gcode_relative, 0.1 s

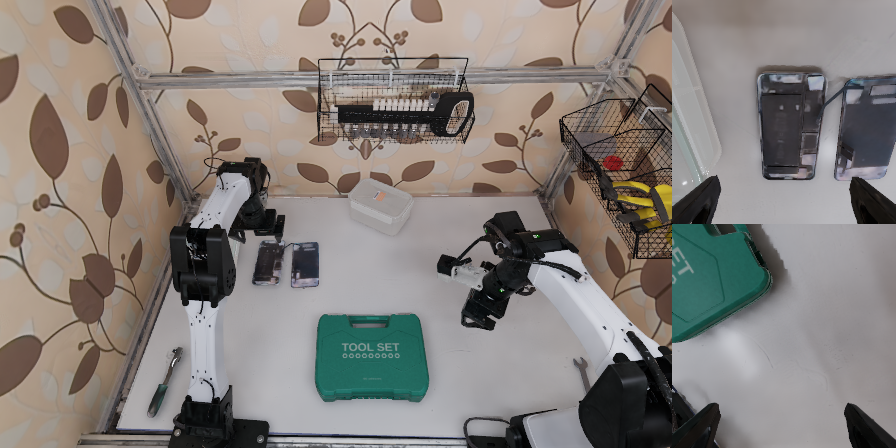R 247 -218 159, 10 22 -97, 90 -44 0, 91. L 455 293 99, 7 0 -100, 5 -100 0, 90. Camera -176 18 893, 66 7 -75, 7 -100 -4

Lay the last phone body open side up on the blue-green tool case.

T1 G91 G1 X0.0 Y0.0 Z0.0 A0.0 B0.0 C0.0 S91.6
T2 G91 G1 X-0.7 Y0.8 Z-1.1 A0.3 B0.2 C-0.1 S91.6
